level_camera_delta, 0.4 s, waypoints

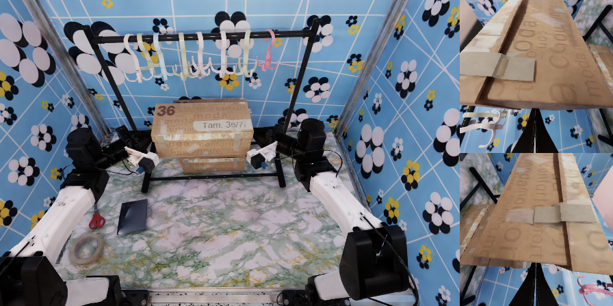R 64 528 522, -83 5 56, -2 -100 7, 0. L -231 516 504, 75 3 66, 0 100 -5, 0. Camera 879, -1 77 64, 100 1 0

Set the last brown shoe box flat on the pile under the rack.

R470450500507485502500 L530450510508512499500
